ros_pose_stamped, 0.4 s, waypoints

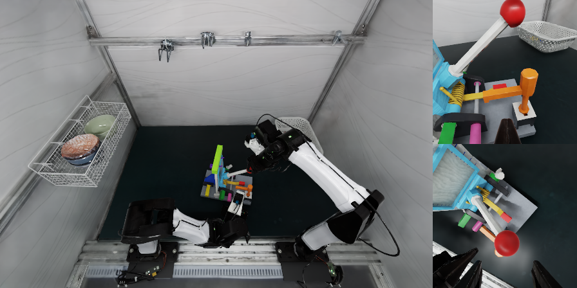R 263 -114 243, 22 25 -94, 45 -88 -13, 48. L 177 -54 126, 90 -36 -23, -38 -93 -2, 0. Camera -134 37 862, 65 1 -76, 0 -100 -1
right_pose: {position: {x: 0.2626, y: -0.1139, z: 0.2434}, orientation: {x: -0.960, y: -0.223, z: -0.138, w: 0.099}}
right_gripper: {position: 0.0481}
left_pose: {position: {x: 0.1772, y: -0.0541, z: 0.1258}, orientation: {x: 0.768, y: -0.157, z: 0.610, w: 0.112}}
left_gripper: {position: 0.0000}

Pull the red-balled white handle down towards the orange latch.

right_pose: {position: {x: 0.2733, y: -0.1027, z: 0.2071}, orientation: {x: -0.960, y: -0.218, z: -0.144, w: 0.102}}
right_gripper: {position: 0.0487}
left_pose: {position: {x: 0.1804, y: -0.0548, z: 0.1275}, orientation: {x: 0.767, y: -0.148, z: 0.614, w: 0.109}}
